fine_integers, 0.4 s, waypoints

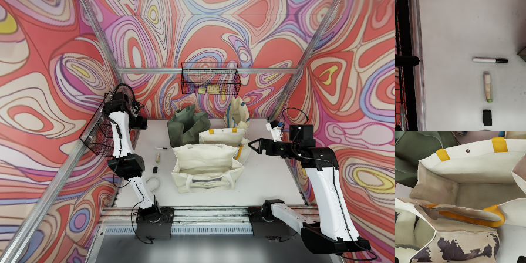R 234 -209 349, 57 54 -62, 24 -83 -50, 92. L 404 416 294, 36 7 -93, -1 -100 -7, 92. Camera -124 67 893, 63 1 -77, 0 -100 -1
23395,-20908,34854,-24015,-802,-8684,9240,40364,41650,29385,-30175,293,-5594,9240

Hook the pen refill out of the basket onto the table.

23384,-20897,34857,-24012,-810,-8683,9240,40526,39769,32201,-30029,962,-7012,9166
